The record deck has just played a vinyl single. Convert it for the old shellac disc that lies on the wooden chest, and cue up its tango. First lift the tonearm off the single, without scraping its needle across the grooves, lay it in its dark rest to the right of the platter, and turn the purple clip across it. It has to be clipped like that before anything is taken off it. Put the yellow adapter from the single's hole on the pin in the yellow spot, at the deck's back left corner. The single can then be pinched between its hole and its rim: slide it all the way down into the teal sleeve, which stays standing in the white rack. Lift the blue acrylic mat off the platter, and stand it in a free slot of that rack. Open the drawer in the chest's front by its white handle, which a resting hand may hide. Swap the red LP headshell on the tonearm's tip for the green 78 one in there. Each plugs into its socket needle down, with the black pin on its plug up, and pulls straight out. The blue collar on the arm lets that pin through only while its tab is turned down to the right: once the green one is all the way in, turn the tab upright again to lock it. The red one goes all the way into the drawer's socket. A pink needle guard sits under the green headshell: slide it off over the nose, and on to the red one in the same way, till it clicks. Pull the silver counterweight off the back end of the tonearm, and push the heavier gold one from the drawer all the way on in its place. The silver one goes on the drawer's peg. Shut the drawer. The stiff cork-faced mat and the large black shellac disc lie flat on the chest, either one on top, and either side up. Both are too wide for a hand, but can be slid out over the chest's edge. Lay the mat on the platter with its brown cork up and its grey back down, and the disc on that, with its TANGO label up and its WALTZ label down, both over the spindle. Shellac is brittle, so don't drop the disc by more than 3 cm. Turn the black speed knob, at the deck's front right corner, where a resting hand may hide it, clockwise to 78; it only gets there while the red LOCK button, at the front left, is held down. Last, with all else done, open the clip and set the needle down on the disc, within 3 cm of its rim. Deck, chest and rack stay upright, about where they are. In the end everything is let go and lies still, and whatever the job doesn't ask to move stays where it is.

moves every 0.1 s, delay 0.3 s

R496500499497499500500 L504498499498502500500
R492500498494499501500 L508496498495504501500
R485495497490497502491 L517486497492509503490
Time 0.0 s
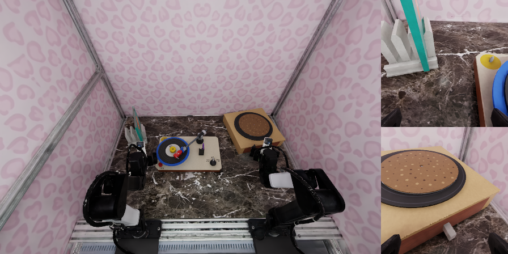C549 R602696379533531589595489469094 L431702375491542590600500510094

R478487498488496503491 L524474498490513504490
R474483498485496504488 L532468499488517505487
R472488495481496505492 L536473496484519506492
R470495490476495505488 L536484490480520507488
R469498485473495504492 L536490486478520508491
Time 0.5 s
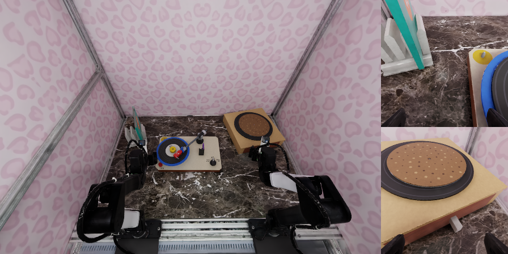C549 R597695378528540587596487475084 L435698374496548587600503503083

R467497483472494505487 L535491485478520508487
R466495482472494505491 L535489485479521507491
R466495481472494505487 L535491485479521507488
R466498480471494505491 L534496484479520507492
R466501477470494505487 L535500483478520507489
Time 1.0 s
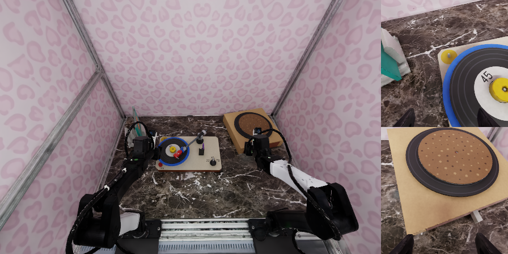C549 R584688379518561577598488487064 L448688374511564576597508479064

R466499476470494505491 L534500482479520507492
R466496476470494505487 L533500484480521507491
R466494476470493505491 L532500483480521507495
R468494475471494504488 L532503483480521507500
R470495474472494504492 L532504483481520507500
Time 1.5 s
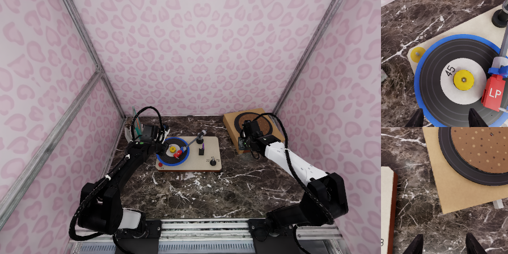C549 R569683377507582557600493499043 L462684372521580556589508455046

R481499475479496502500 L522504483485515505500
R490500478484497501500 L516509486488511503500
R496501480488499500500 L512512489491508502500
R495498487491499500500 L513513494493507501500
R495498491493499500500 L514511497495507501500
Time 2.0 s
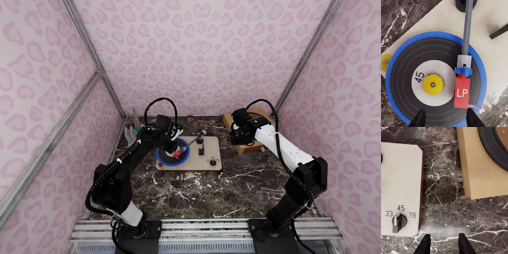C549 R557679374498594534600499508030 L473685371524591534576504435043

R495498492494499500500 L512506498496506500500
R496499492495499500500 L510503499498504499500
R497499492496499500500 L508502500498503499500
R498499493496499499500 L508503500499503499500
R498499493497499499500 L508506501499503499500
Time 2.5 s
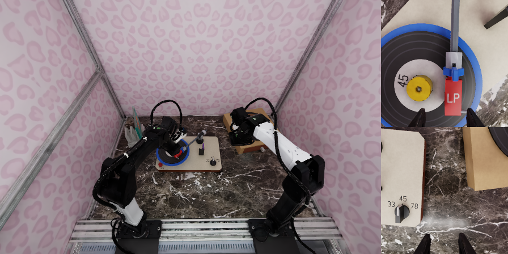C549 R556679372498596527600500509030 L476691369523594526572501431043

R498499494497499499500 L508506502
R498499495 L507504501
R500499497 L506503499
L505502497
L505502497
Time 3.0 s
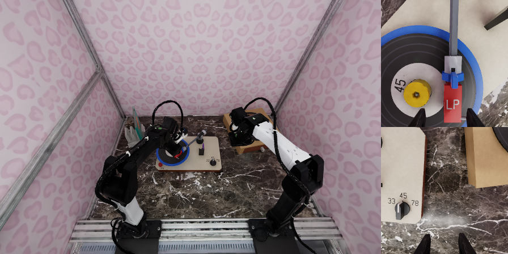C549 R556679371498597525600499510030 L477692370523594525572501431043

L505502496
L504502497
L503502497
L501501498
hold
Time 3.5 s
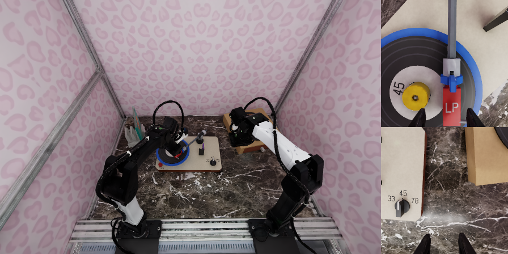C549 R556679370498597524600499510030 L478693370524594525571501430043

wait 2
L501506500
L504511500
L504511500
L503512501
L502511504
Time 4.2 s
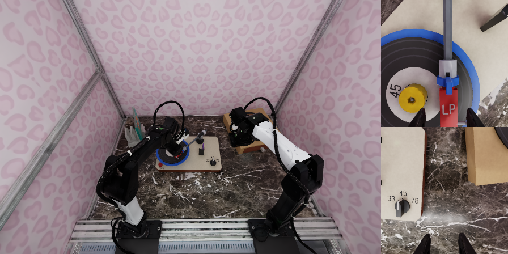C549 R556679370498597524600499510030 L479693370525594524570500429043

L502510505
L502510504
L502509504501498500500
L502509504
L502510504
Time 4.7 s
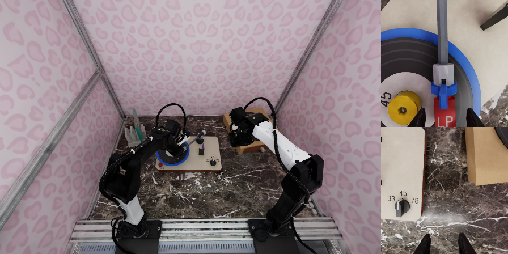C549 R556679370498597524600499510030 L480698370524594523569499428043

L501508503
L499506503500497500500
L499503503500497500500
L498502503500497500500
L498501503501497500500
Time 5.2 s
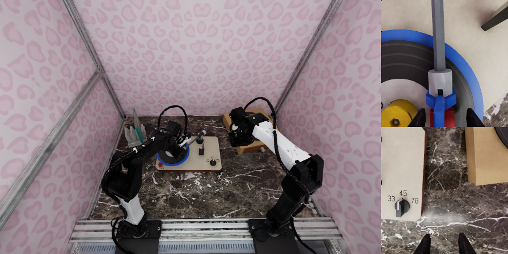C549 R556679370498597524600499510030 L481701370525594523569499427043

L498500503501497500495
L498500502501497500495
L498501501500498501495
L498501501500498501495
L498500501500499501495
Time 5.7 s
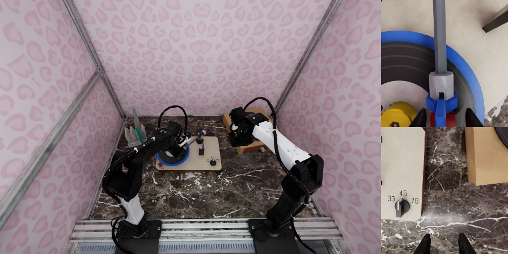C549 R556679370498597524600499510030 L482701371525594523569499428040

L498500501500499501495
L499500500500500501495
L499500500500500501495
L499500500500500500495
L500500500500500500495
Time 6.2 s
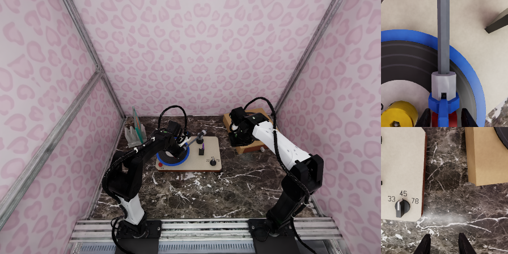C549 R556679370498597524600499510030 L481701371524594523571499429032

L500500500500500500495
L500500500500500500495
L500500500500500500495
L500500500500500500495
L500500500500500500495
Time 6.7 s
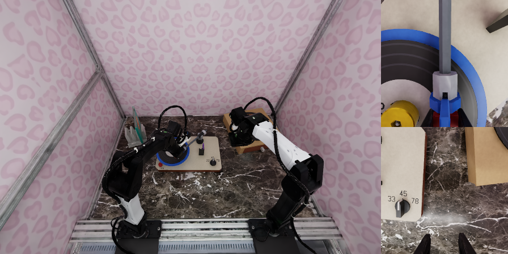C549 R556679370498597524600499510030 L481701371524594524571500429023

L500500500500500500495
L500500500500500500508
hold
hold
hold
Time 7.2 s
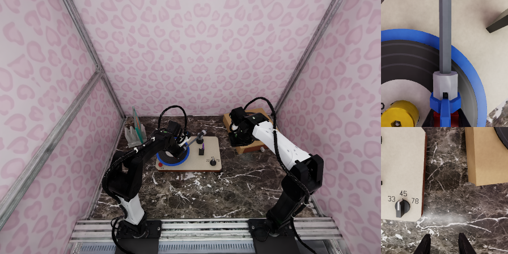C549 R556679370498597524600499510030 L481701371524594524571500429022

L500498499499500501500
L499497499498500502500
L499495499497500503500
L499493499496500504500
L499492499496500504500
L500492498496500504500
L500492498496500504500
L500492498496500504500
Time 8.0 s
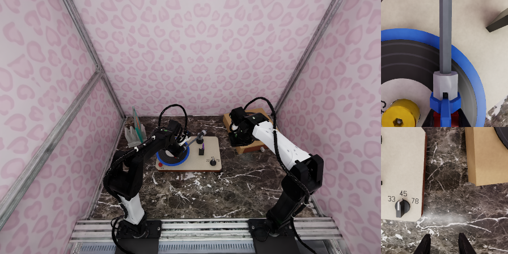C549 R556679370498597524600499510030 L481700371522595521571499429022

L500492498496499505500
L501492497496498505500
L507492493496493505500
L512492488497488504500
L520493484497481503500
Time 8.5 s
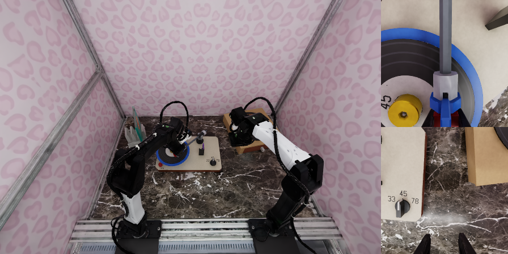C549 R556679370498597524600499510030 L481698371518597517571500429022

L525493481497477502500
L530490482497474501500
L531489484496472501500
L532490486496471500500
L533490488496470500500
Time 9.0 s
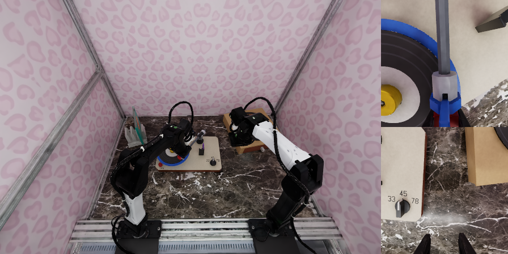C549 R556679370498597524600499510030 L488696366510598516581501442022

L534492491497470499500
L535494493498470499500
L532496495500473499500
L529497497501475499500
L522499499502480499500
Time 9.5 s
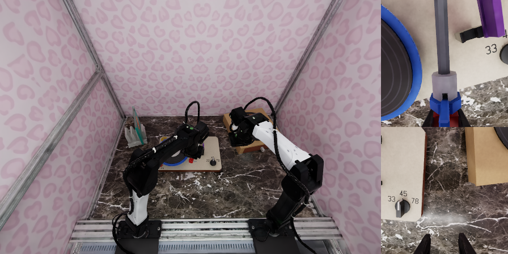C549 R556679370498597524600499510030 L501693360503599513596501472022

L516500500503485499500
L508500500503490499500
L504498501502494500500
L502498501501497500500
L501498501
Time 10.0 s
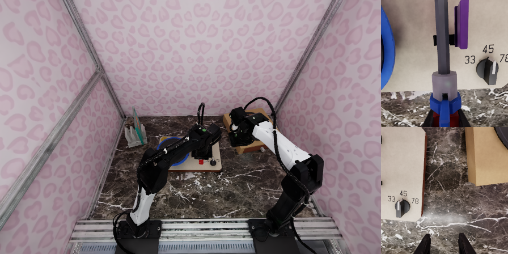C549 R556679370498597524600499510030 L511694358500599514600500497022

L502499501503499500500
L502500501504500501500
L501502501505500501500
L501504501506500500500
L501504501506500499500
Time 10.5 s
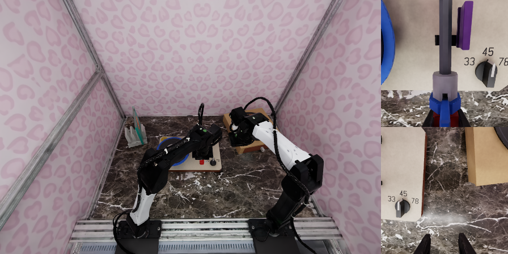C549 R556679370498597524600499510030 L512694359500599515600500501022

L502501502507500498500
L502496502508500497500
L502493503509500497500
L502492502509500497500
L502492502509500497500
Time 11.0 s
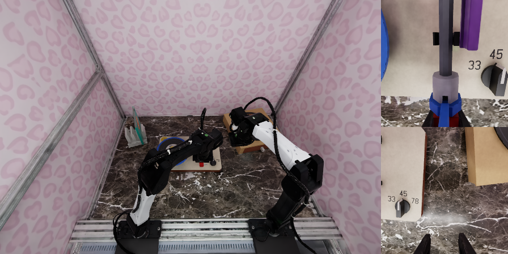C549 R556679370498597524600499510030 L512700358497598519600503501022

L502494502508500497500
L502495502508500497500
L502497501507500498500
L502498501507500498500
L502498501505500498500
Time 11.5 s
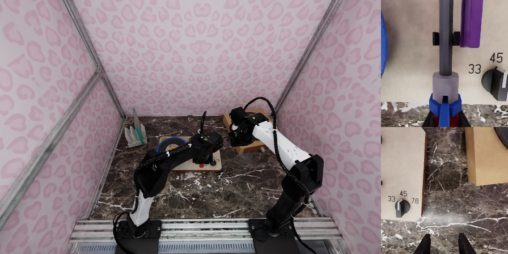C549 R556679370498597524600499510030 L512701358497597526600502501022

L502498501503500498500
L502498500502500498500
L502498500
L502498501
L502498500
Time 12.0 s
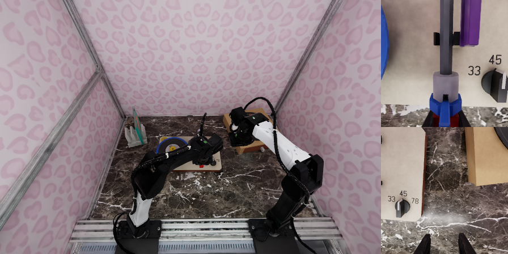C549 R556679370498597524600499510030 L512701358498595530600502501022

L502498500
L502498500
L501498500
L501498500
L501498500
L501498500
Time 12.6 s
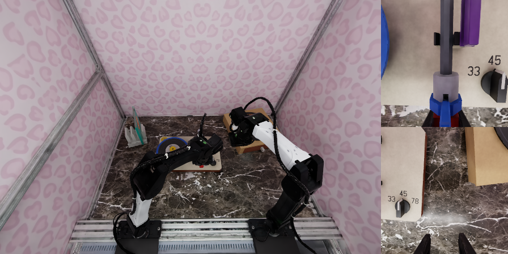C549 R556679370498597524600499510030 L512701358499595531600501501022

L501498500
L501498500
L501498500
L501498500
L501498500
L501498500
L501498500
hold
L501498500
L501498500
L501498500
L501498500
hold
L501499500
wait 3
L501499500500500500518
L501499500500500500518
L499500500500500501510
L495501500
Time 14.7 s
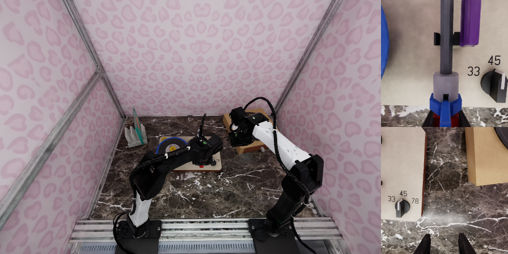C549 R556679370498597524600499510030 L512701358499595532600500501025

L494501500
L494501500
L494501500
L495501500
L496494497
L496488496
L497475492
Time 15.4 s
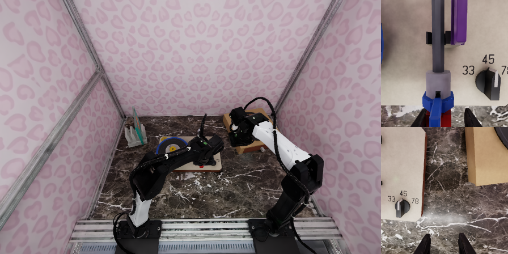C549 R556679370498597524600499510030 L513701358500595532600499501039

L498465489
L485466493500498500500
L470473497499496501500
L464486499498495502500
L457497504497494503506
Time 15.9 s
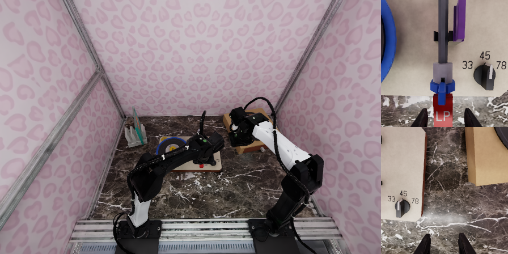C549 R556679370498597524600499510030 L513693357501595532600499501039

L455508504495495503506
L453512505495495503500
L467511502496498502500
R496501500500501501500 L470508503496499501500
R492501501 L469508505497499501500
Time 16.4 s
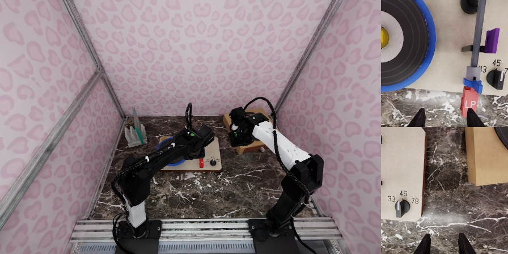C549 R556679370498597524600499510030 L499685359499595533599498511044

R488502502499501502500 L462509507496498500500
R489501502 L469509506497499501500
R481500505500502503500 L471508506497499500507
R473498506500503504500 L470508506497500500507
R465499508500503504500 L464509507497499500500
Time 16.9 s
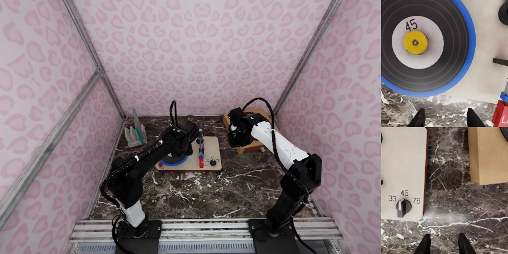C549 R554680370498597523600500510030 L483686362495595530598499520044

R474499505499503503500 L470508506
R473500504498504503500 L472508506498499499500
R471500504498505504500 L471508507497499499500
R463501506498505504500 L464509508497498499500
R472502502498504503500 L471509506
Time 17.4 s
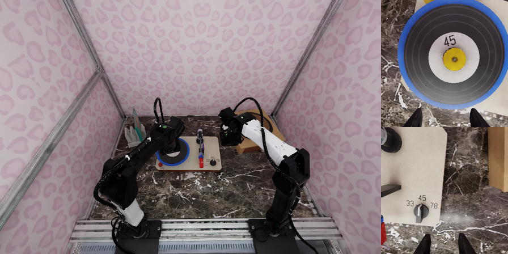C549 R544682372495598521600503509030 L469686366493596528596500527050

R471502502497504503500 L473509505498500500506
R469501502496505504500 L472508506498500499506
R463500505497505505500 L469508508498500499500
R474501501497504503500 L476508506
R480503498496504502500 L487507504498502500500
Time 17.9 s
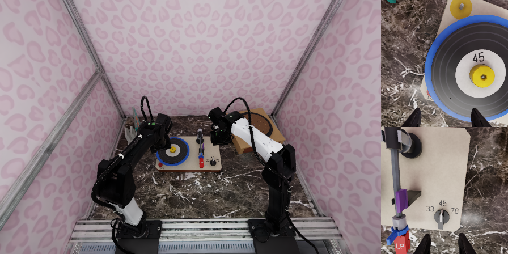C549 R531684375492598520600507505030 L456686369491596526594500533054

R483501499497504501500 L495507504498503499500
R482500501498503501500 L495507504498503499500
R483502499498502501500 L494507504
R487502498497502501500 L495507505499502499500
R490501498497502501500 L497507505
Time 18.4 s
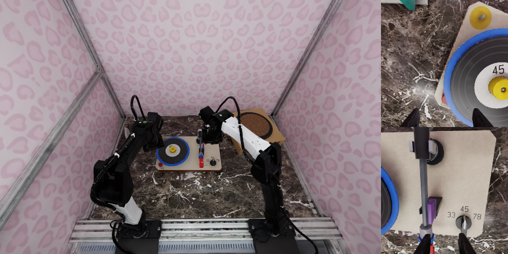C549 R520685378488598518599512501030 L448686370491597524593500536056

R494499498 L499507504
R497501497498501499500 L500507504
R498503496498501498500 L501507504
R498506498498501498500 L502507504
R498508498497501498500 L502507504
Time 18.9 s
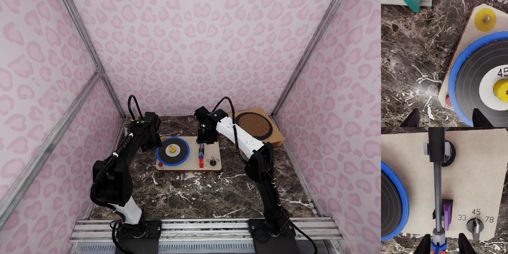C549 R515687378487598517599513500030 L445686370491597524593500537056

R498505498 L501507504
R499501498 L501507503
R500498497 L500506501
R500497497 L500504500
R500497497 L500503499
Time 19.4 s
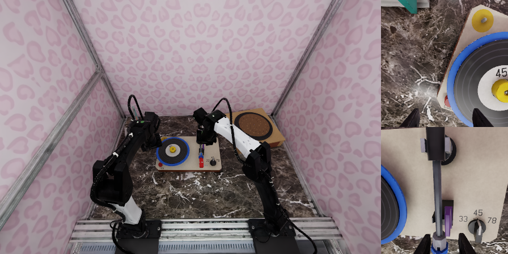C549 R514690378489598514599511499030 L446686371492597525594499535056

R500497497 L500502499
R499497498 L500502498
R499497499 L500502498
L500502498
L500502498
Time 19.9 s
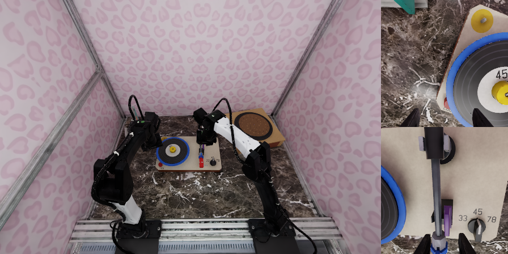C549 R514689378489598514599511498030 L446687372492597524594499535056

R501502499 L500501498
R500502500 L500501499
hold
hold
hold
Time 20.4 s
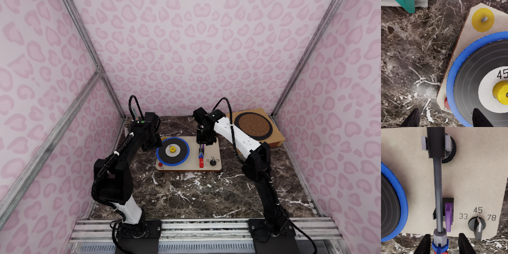C549 R514688378489598514599511498030 L446688372492597524594499535056

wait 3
R501503500
R501505500
R501509500500499500500
R501510501
R500506502
R500502503503499501500
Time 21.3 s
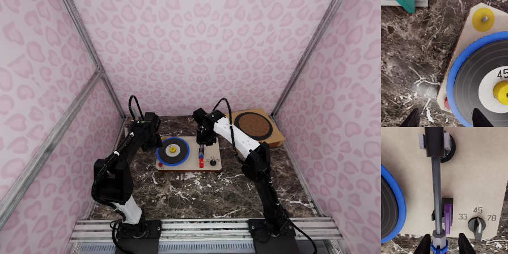C549 R514690377490599513599510498030 L446688372492597524594499535056

R499500504504499502500
R500500503503499502500
R500498503503499502500
R499496503504499503500
R500495503504499502500
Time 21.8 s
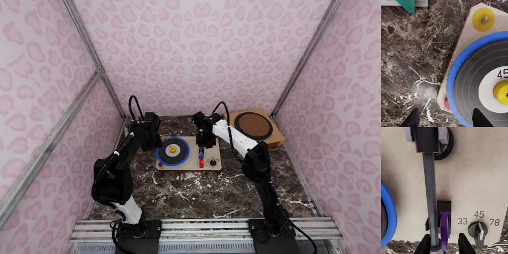C549 R515696377492599510600509498030 L446688372492597524594499535056

R500492502504499502500
R500491502503499502500
R500491502503499502500
R501491502503499502500
R501491502503499502495
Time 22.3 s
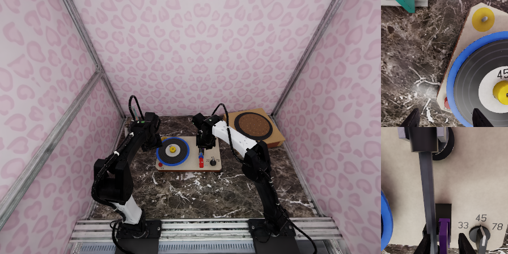C549 R515698377491599511600509498029 L446688372492597524594499535056

R501491502503499502495
R501491502502499501492
R500492502502500501492
R501494502502500501492
R501495502501500501492
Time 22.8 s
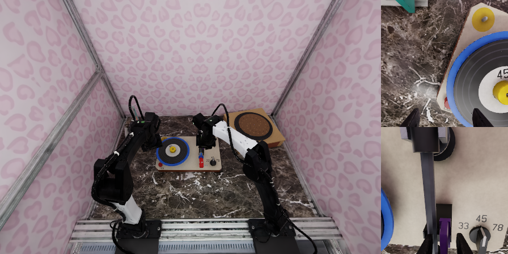C549 R515698377491599512600510499024 L446688372492597524594499535056

R501497501501500500493
R500500500500500500495
R500501500500500500495
R499501501500501500495
R499501501500501500495
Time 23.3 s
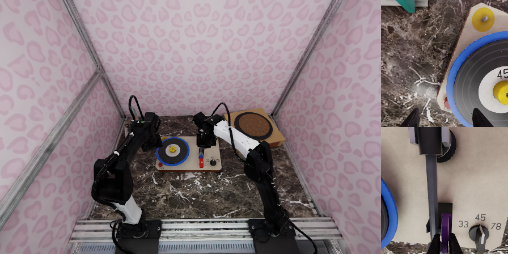C549 R515696377490599513599511500009 L446688372492597524594499535056

R499501501500501500495
R499500501500501500506
hold
hold
hold
R499501501502485498500
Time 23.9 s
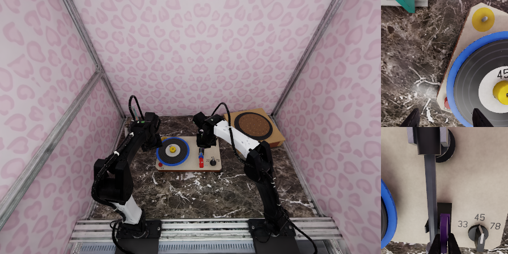C549 R515696377490599513599510500007 L446688372492597524594499535056

R499501501504469495500
R500500501505456493500
R500500501506448492500
R500500501506445492500
R500501501507443491500
R500501501507442491500
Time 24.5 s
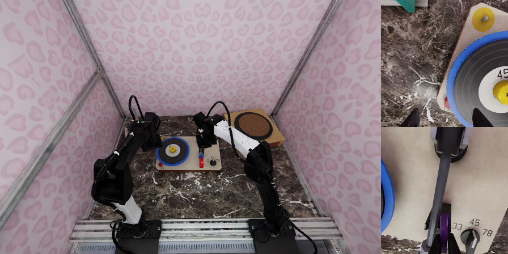C549 R515696377490599513597507525007 L446688372492597524594499535056

R500501501507442491500
R500501501507442491500
R500501501507441491500
R500501501508441490500
R500501501508441490500
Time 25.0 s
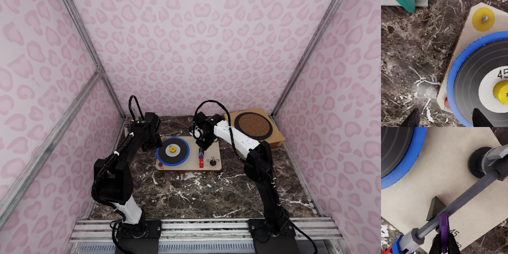C549 R515696377489599513561496579007 L446688371492597524594499535056

R501501501507456492500
R500501501505471494500
R501501502503484496517
R501501502502490497517
R500501501501494498511
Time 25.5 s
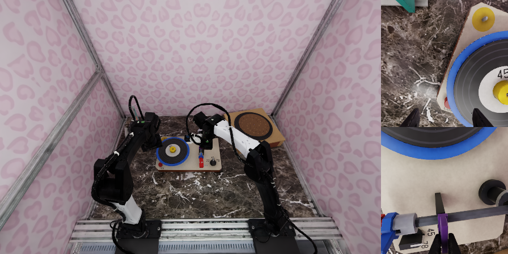C549 R515696377488599513505488599008 L446688371492597524594499535056

R500503499500496498500
R501504498
R500504498
R500504498
R500504497
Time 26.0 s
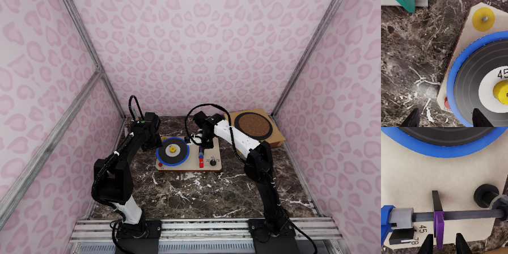C549 R515695378489598515494484599024 L446688371492597524594499535056

R500504497
R500504498
R500504498
R501504498
R501503498
R501503499
R501503499
R500502499
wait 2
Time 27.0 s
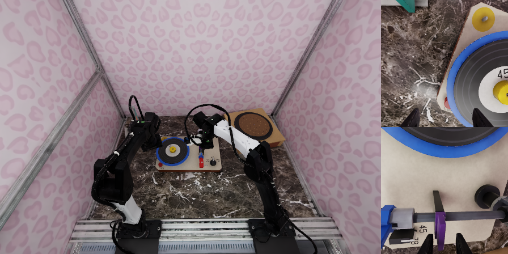C549 R515695377490598514493485599024 L446688371492597524594499535056

hold
R501491500
R501485499
R501476498501506502500
R501472497502511502500
R501475494502517503500
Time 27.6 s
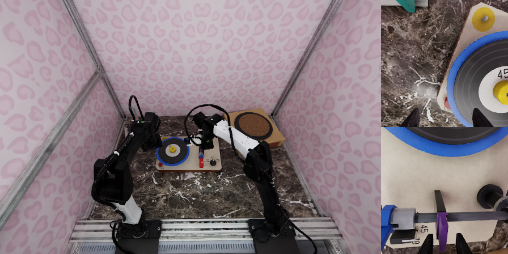C549 R515695377490599514493485599024 L446688371492597524594499535056

R500476493503522503500
R501477492503525504500
R502473493505527505500
R503471494506528506500
R504472494507528506500
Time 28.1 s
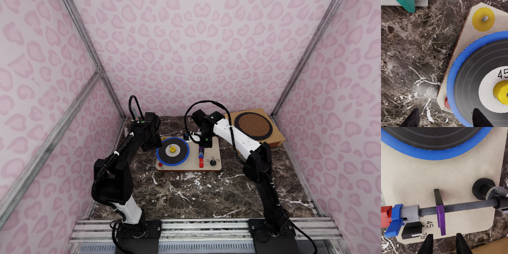C549 R514690376491598516508485599024 L446688371492597524594499535056

R503476494507529506500
R502479495507529507500
R501480497507529507500
R501480499508529508500
R501481499508529508500
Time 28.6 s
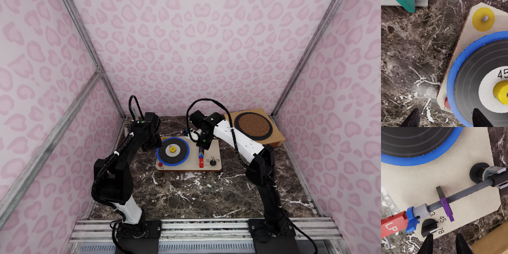C549 R513685372494597521539483590024 L446688371492597524594499535056

R501482498508529508500
R500483499509529508500
R500484499509529508500
R501486499509529508500
R501486499509529508500
